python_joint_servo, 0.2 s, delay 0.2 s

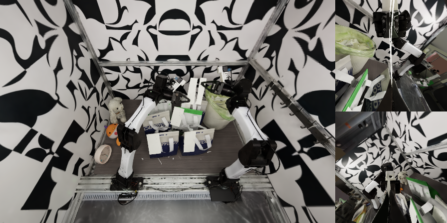R joints 0 94 92 25 -72 58, 402 -147 487, 29 95 11, 79 -17 -59, 0. L joints -27 121 132 -34 76 -11, 357 -67 405, -28 -96 -10, -80 17 57, 0. Camera -118 61 893, 63 -2 -78, -1 -100 1
right.servo_j([-0.004, 1.640, 1.597, 0.438, -1.252, 1.016])
right.gripper.move(0.000)
left.servo_j([-0.472, 2.119, 2.301, -0.592, 1.334, -0.184])
left.gripper.move(0.000)

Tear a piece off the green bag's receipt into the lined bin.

right.servo_j([-0.126, 1.728, 1.793, 0.108, -1.031, 0.952])
left.servo_j([-0.472, 2.119, 2.301, -0.610, 1.335, -0.178])
